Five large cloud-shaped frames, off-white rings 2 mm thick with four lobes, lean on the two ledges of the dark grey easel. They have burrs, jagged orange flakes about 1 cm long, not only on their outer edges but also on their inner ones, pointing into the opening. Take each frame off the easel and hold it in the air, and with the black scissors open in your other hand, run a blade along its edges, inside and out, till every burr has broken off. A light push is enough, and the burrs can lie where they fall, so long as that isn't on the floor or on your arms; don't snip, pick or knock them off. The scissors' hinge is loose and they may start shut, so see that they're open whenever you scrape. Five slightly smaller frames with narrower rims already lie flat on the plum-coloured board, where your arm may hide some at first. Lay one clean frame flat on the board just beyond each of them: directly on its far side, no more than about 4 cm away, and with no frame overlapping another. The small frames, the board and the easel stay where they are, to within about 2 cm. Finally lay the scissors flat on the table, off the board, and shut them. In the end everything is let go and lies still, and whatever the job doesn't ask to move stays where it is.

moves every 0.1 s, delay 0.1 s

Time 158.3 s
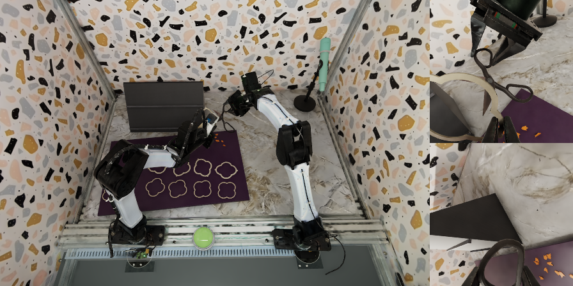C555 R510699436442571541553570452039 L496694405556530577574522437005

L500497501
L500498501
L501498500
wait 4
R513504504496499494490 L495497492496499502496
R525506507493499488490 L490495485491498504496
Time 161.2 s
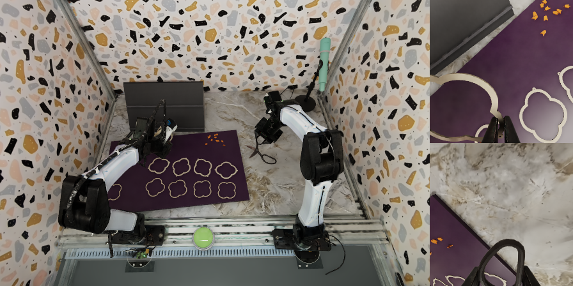C555 R547710397478597513576526441039 L447703386528579555581511443005

R535513458492498487490 L464516472485501505496
R529510465493499489490 L475511477488502503496
R529510465493498489490 L477511477488503503496
R530511464492498489490 L474512476486503503496
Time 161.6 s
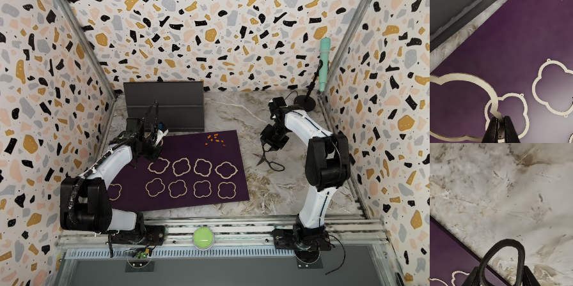C555 R553711388485598509578518440039 L436706381522586547582510444005

R534514458491498488490 L465515474484501504496
R528511466492498490490 L476514477486502502496
R524515471493498491490 L477516475485503502496
R520520475494498492490 L474516474485502503496
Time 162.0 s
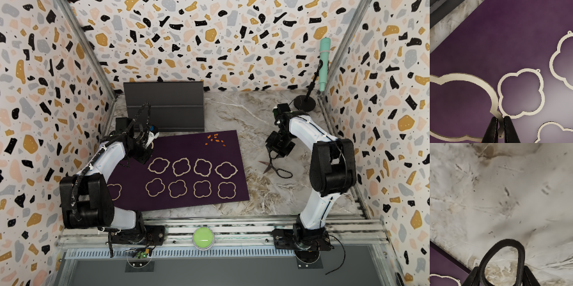C555 R560714381491599505580510440039 L426709378517591539583508445005

R521526473493498492490 L465517473483500504496
R518520479495499493490 L475514476486501503496
R514522486497499494490 L475514475485502503496
R510527491498499495490 L473514473485502503496
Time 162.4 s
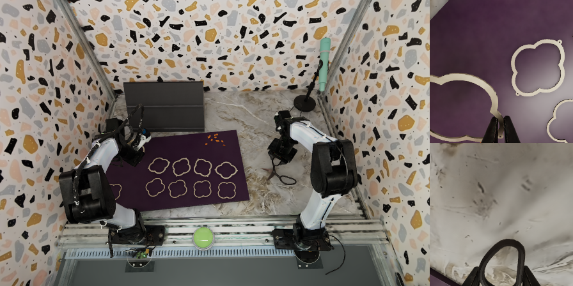C555 R563720375495600501580504440039 L416712374512595530584506446005

R509534491498498496490 L464516472483500504496
R508529490497499496490 L475513475486500503496
R508527490496499496490 L476514474485501503496
R508524490495499496490 L475515473484501503496
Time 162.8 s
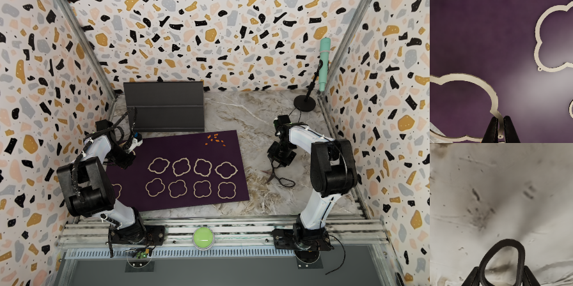C555 R563725376495600504580506441039 L405715371506598520585505447005

R508524489494499496490 L470516473483500503496
R509522487493499496490 L478514475486500502496
R509519485493499496490 L489517478488501501496
R509516484493499496490 L497519481489502500496
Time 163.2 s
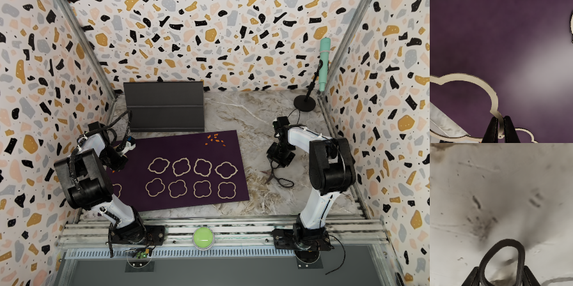C555 R563728377495600505580507441039 L396719368501599512586505449005

R509515484493499496490 L500523483489501499496
R509514484493499496490 L501523483490500498496
R509514483493499496490 L502521483492500498496
R508512485493499496490 L503519483492500498496
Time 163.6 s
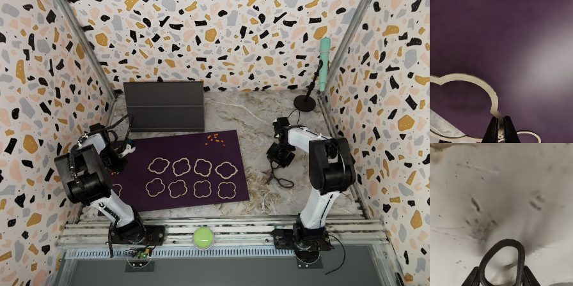C555 R563729376496600505581506441039 L393723367499600506585505448005

R506508490495499497490 L504517482492500498496
R503503495497500498490 L505517483493500497496
R502500497 L506517482493500497496
R501500497 L507518482493500496496
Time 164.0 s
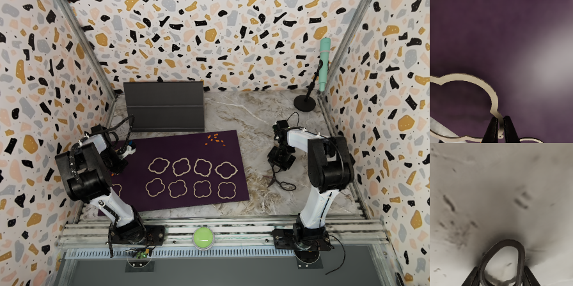C555 R565732374499600500581501441039 L392726367497600505585505448005

R500500498 L507516483493500496496
L507512483493500496496
L507510483494500496496
L507509482494500496496
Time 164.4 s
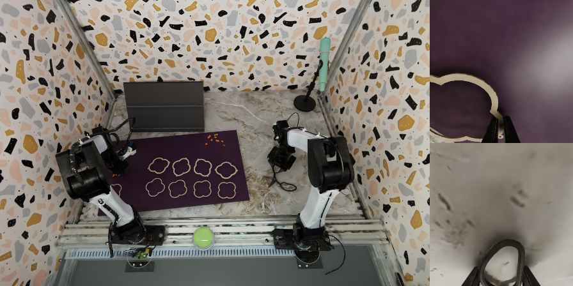C555 R565732373499600499581500441039 L392728367497600505585505448005

L507509482493500496496
L508509481493500496496
L507507484494500497496
L506505487495500497496
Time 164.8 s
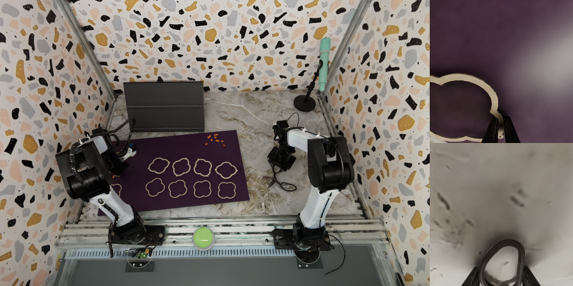C555 R565732373499600499581500441039 L393729365498600503585504448005

L504502492497500498496
L502501495
L503501496
L503501496
L502501497
L502501497
L502501497
L502501497
L502501497
L502501497
L502501497
L502501497
L502501497
L502501497
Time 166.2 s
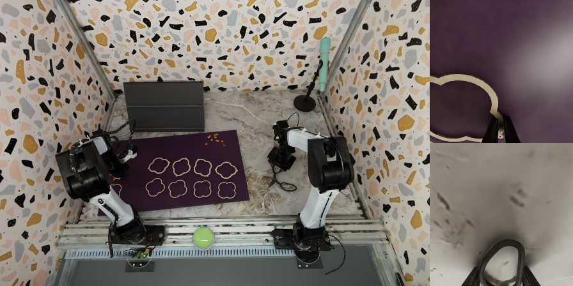C555 R565732373499600499581500441039 L393730363499600501585501448005

L502501498
L501502498499500499514
L501504498499500500511
L501503499499500500507
L501503500
L501503500
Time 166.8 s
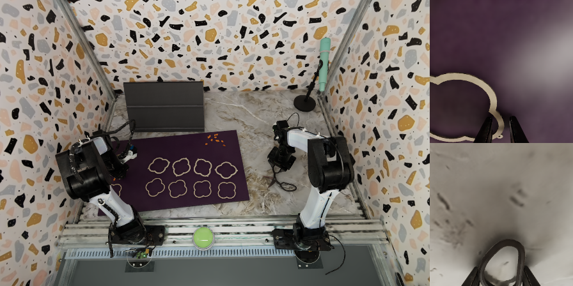C555 R565732373499600499581500441039 L394730363500600500585500448015

L500503500
L500503500
L501503500
L501503500
L500503500
R500485500501500501490 L500503500500501500485
R500470501502500502490 L501503500500501500486
R499455501503500503490 L499503502
R492444513507500506490 L498488502
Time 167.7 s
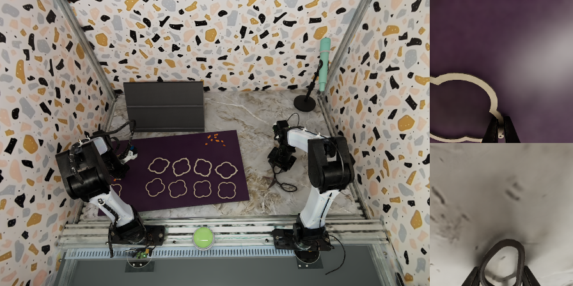C555 R565730372499600497581499441039 L394730362501600500585499448005

R486441519508500508490 L498473502
R478456525507500510490 L507466506504502499496
R472470526506501511490 L514462513510503498496
R469481527506501511490 L518461524517503498496
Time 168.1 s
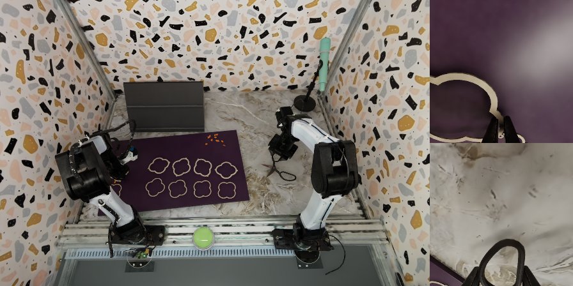C555 R562715380492599506580510441039 L396727358504600494585494448005

R465488530505501511490 L526465532521503497496
R463490533506500512490 L534471535521503496496
R463487537508501512490 L538476535521502495496
R473488528507501510490 L526481531518501497496
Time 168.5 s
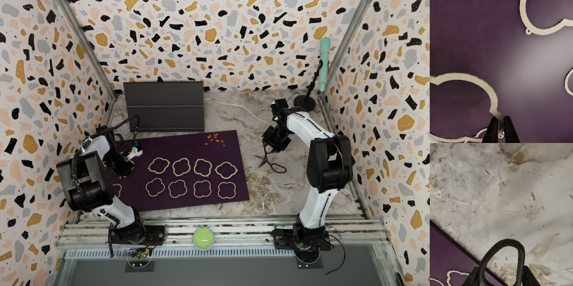C555 R553712388483598510578519440039 L406720361509600503582495443005

R471487530508501510490 L525480533519500497496
R469487533509500511490 L528478537521499496496
R463485540510500512490 L537476540523501495496
R470487531509500509490 L527477537521500496497
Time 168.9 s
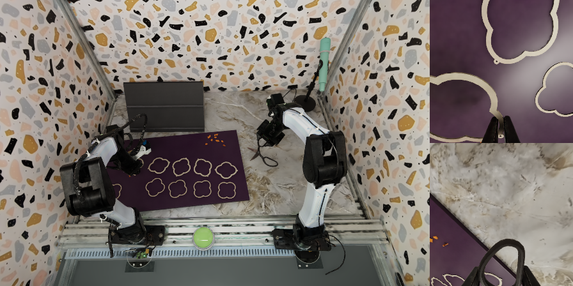C555 R546710396475596515575528440039 L416719363514599508580494441005

R470486532509500510490 L527477538521499496496
R469485533509500511490 L530476539522499495496
R464483541510500512490 L538474541524500494496
R470486532509500510490 L529474538522500495496
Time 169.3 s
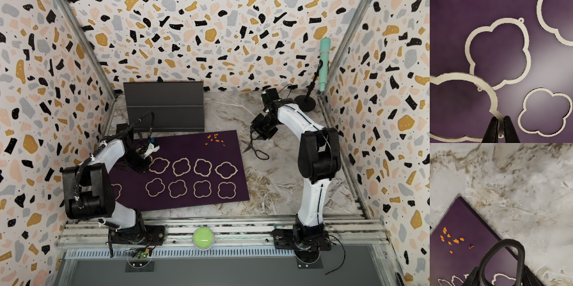C555 R539708404468593520571537441039 L425718366518597515579495439005

R468485531510500510490 L529472540523499494496
R467484533510500511490 L533472541523499493496
R462481542511500513490 L541470542525500492496
R469483534510499511490 L533471539523501493496
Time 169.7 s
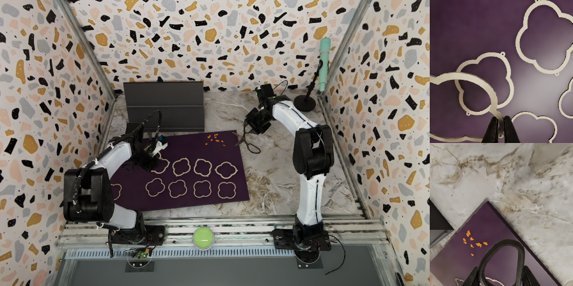C555 R533707411463590524568544442039 L433716369521595522578497438005

R469483532510499511490 L533468540524500492496
R467482533510499511490 L536467542524500492497
R461479541512500513490 L544465543526501491496
R467482532511499511490 L535466539524500492496
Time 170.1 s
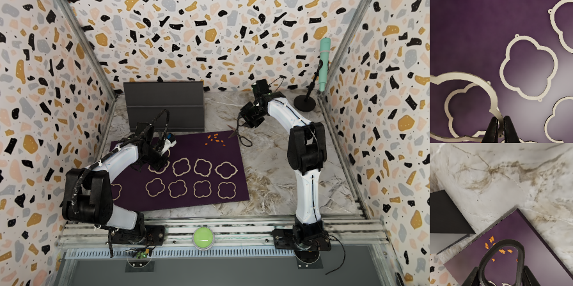C555 R525705421455584530563554444039 L444715373527592529576499435005

R467482531510499511490 L534465540524499491496
R466480534510499512490 L537464541524499490496
R462477542512499513490 L545461543526500490496
R469481530511499511490 L536464538523500491496
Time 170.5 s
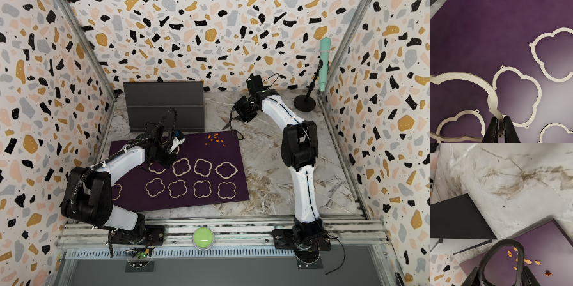C555 R517703430449578535558562446039 L454713376532587537574501433005

R478484517508499508490 L536465540523499491496
R486486509506498505490 L539464541524498490496
R489486508506498504490 L546463543525499489496
R490486508507498504490 L552459542526501487497
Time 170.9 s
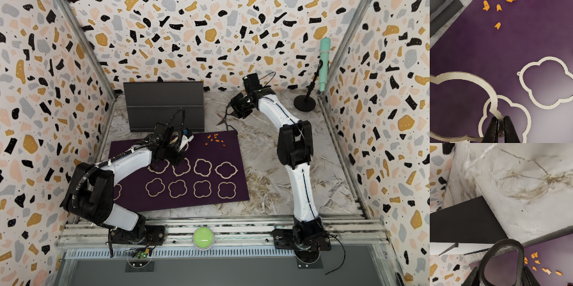C555 R513702434446575538554566447039 L464712380537583543572504431005

R490487508506498504490 L552456544527500486496
R491488507506498503490 L539455541525498488497
R493491505504499502490 L541452541525499487496
R495495503503499501490 L543449543526499486496
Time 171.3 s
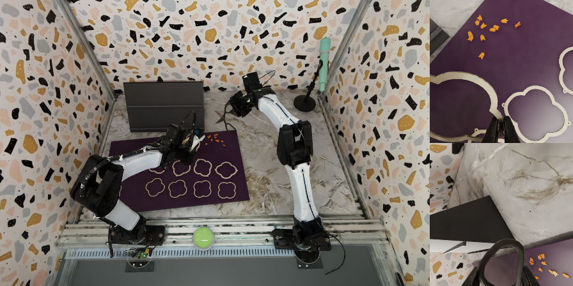C555 R512700436444572540553569451039 L475712383542577548570506428005

R498498501 L538450540524499486496
L540449540525500485496
L538446540525499485497
L539447539525500485496
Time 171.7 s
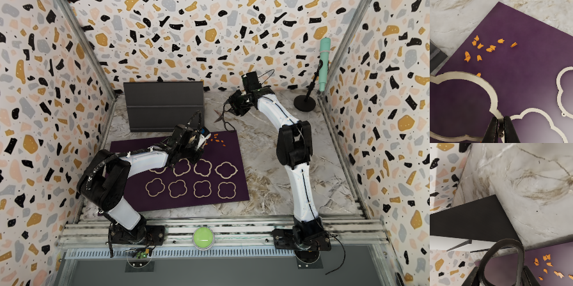C555 R510699436443571541553570452039 L482712387545572552569509428005

L537449538525500485497
L532450538525500485497
L528451537524500485496
L526452534523500485497
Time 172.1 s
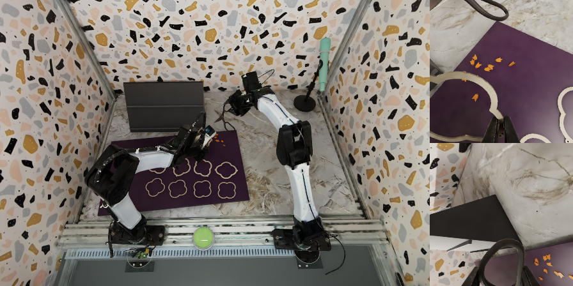C555 R510699436443571541553570452039 L488713391549566556568511427005

L525452532523500486497
L524453530522501486496
L524455528522501487496
L523455526521501487496
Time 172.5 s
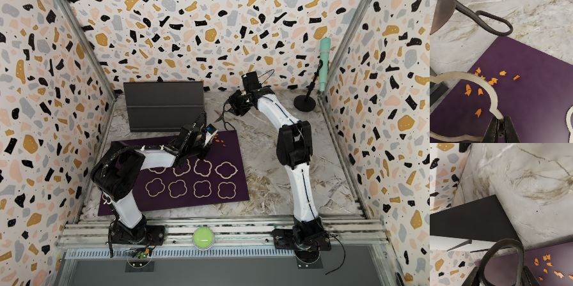C555 R510699436443571541553570452039 L491712395552561560568513428005

L520455523519501488496
L518455520518501489497
L517455518517501490497
L516457517516501490496
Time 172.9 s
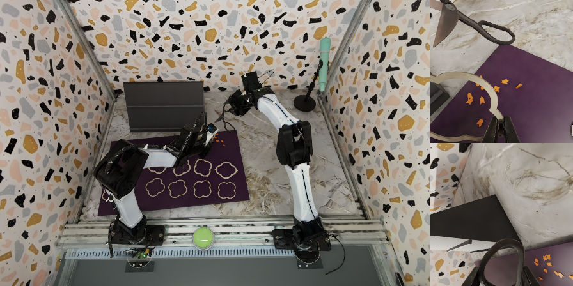C555 R510699436443571541553570452039 L492712397553557563569514429005

L516458516515501491496
L515459516515501491497
L514461515514501491496
L512464514513500492497
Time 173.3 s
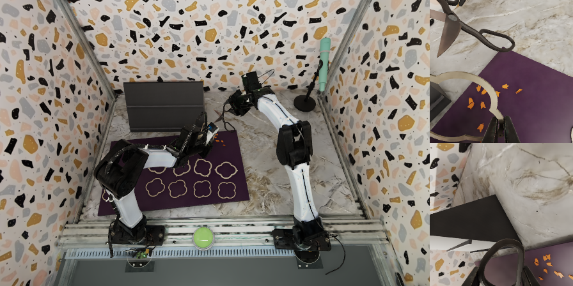C555 R510699436443571541553570452039 L493710398555554564569515429005

L509469512511500493497
L506477509508500495497
L503485506506500497496
L501491503503499498496
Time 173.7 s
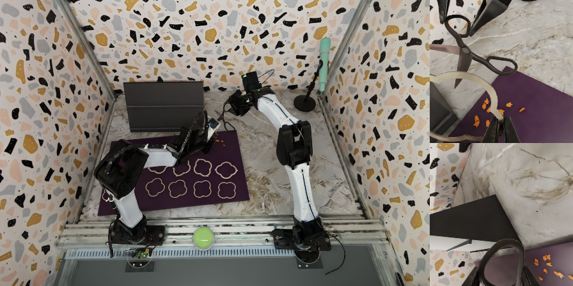C555 R510699436443571541553570452039 L496703401558545568569517430005

L500495501
L499498500
hold
hold
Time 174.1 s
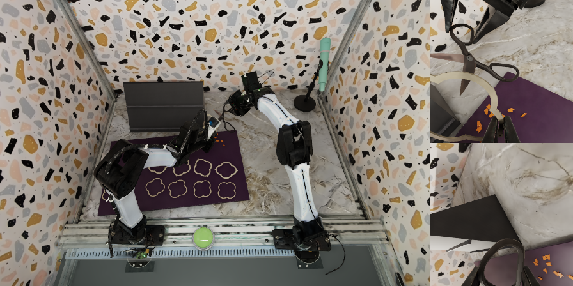C555 R510699436443571541553570452039 L497702401558543569569518430005

R499500499498501502490 L495490507505495499496
R497499498496502504490 L491481515509491498497
R496499497496501505490 L490476517511490497496
R494498496497499505490 L492474516512491496496
R492497495501494503490 L494471514512492495497
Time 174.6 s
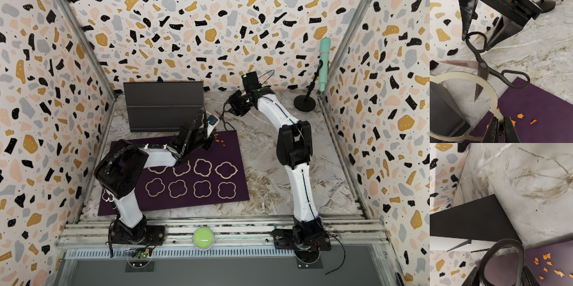C555 R510699436442571541552570451039 L495698404555538575574521436005

R491497494503490502490 L496467513513494493496
R488494491503487504490 L497467510513495493497
R485492488502486507490 L499467508513497493497
R481490485498487512490 L505474502509502493497
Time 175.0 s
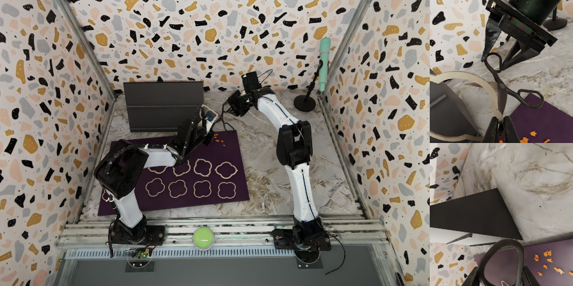C555 R508698435439569538554572456039 L494691408552526581578524442005

R479487482494489515490 L510481496506507494497
R486491488494495511490 L511493493501508497497
R493496495494500507490 L510503491497509500497
R498499499495503504490 L510507490496509501497
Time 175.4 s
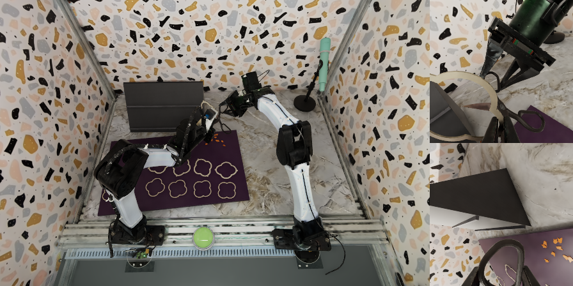C555 R505696431430564531551575458039 L496687408555520581578524441005

R499500501496504502490 L509508490496509501497
R500501501496505502490 L509508490495508501497
R501501503496505501490 L509509490495508501496
R502502503497506501490 L508509489495508501497
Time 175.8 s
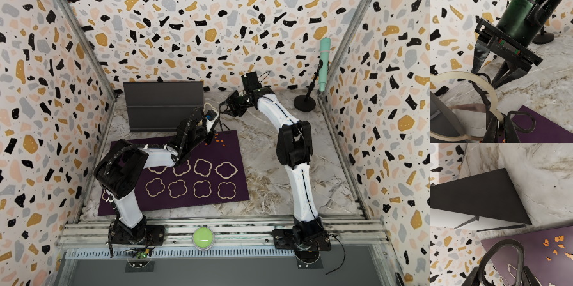C555 R505696432430565531549575455039 L498688406560521577574522436005

R502502504497506500490 L509509489495509501496
R503502504497506500490 L509508489496509501496
R503501504497505500490 L509506489496509501497
R503501504497505500490 L509506489496508500497
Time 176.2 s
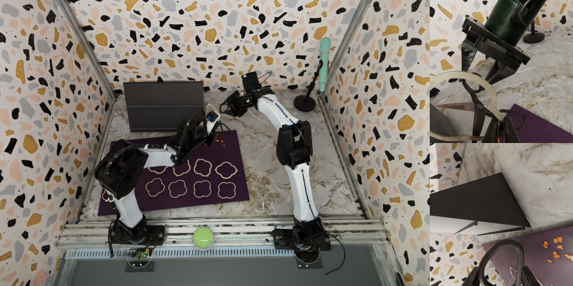C555 R506697432432566532548573452039 L500688404564522573570521432005

R502501503497505501490 L508506489496508500497
R501500504497505501490 L508507489496508501497
R501500504497505501490 L507508489495508501497
R504502506498507499490 L505510490495507502497
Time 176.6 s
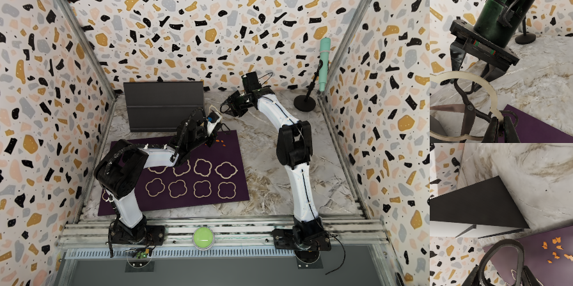C555 R506697433434567533547572448039 L502689402569523569566519427005

R508504509499509497490 L504511491494506502496
R512505511501510494490 L500512494495502503497
R514505513502510493490 L497512497495500503497
R514505512502510493490 L495511499496498503497
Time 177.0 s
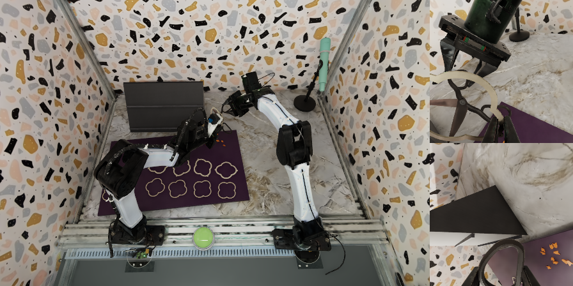C555 R509699435439570538546570445039 L503691401571525566563518425005

R512504511502509494490 L494511500496497504496
R510503509502508495490 L494511501496497504496
R509503508502507495490 L494511501496497504497
R504501505501504498490 L495508500497498503497
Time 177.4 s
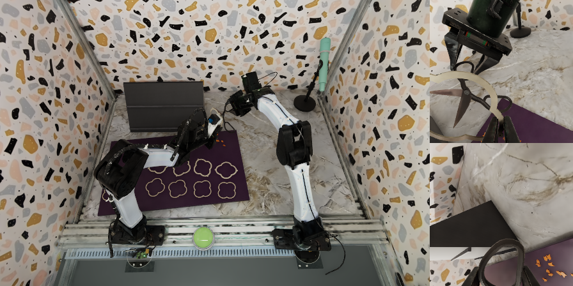C555 R512700437447573543547568444039 L502692401569528567564518426005

R499499502500501501490 L497506500498499502497
R496498500500499503490 L497505499
R496498500500499503490 L498505499
R496498500500499503490 L498505499
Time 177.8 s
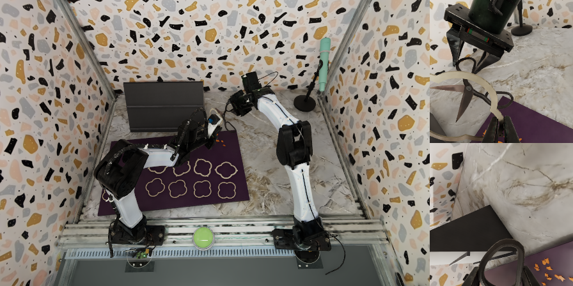C555 R513700437449574544548567443039 L502693401569529567565518426005

R496498500500499503490 L498504499
R496498500 L498504499
R497498500 L498502499
R498499500
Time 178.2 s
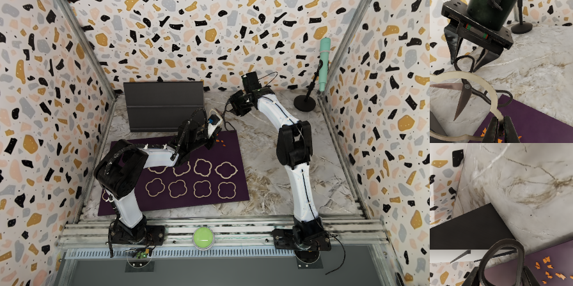C555 R513700437448573544547568444039 L502693401568530567565517426005

hold
hold
hold
L500502500
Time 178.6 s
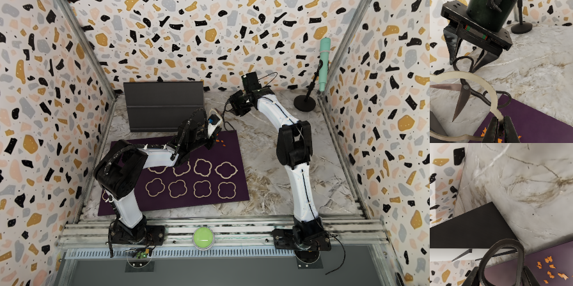C555 R512700437446572544547568444039 L501693401568530567565518426005

L500502500
hold
L500502500
R500498500
R500498500
R500498500 L500502500
R501498501
R500498500
R500498500
hold
R501498501
R501498500
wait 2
R500498500
R513501503496499494490 L494499493495498503496
R526504506493497489490 L487497486490497506496
R532509493491496486490 L480496483488496507496
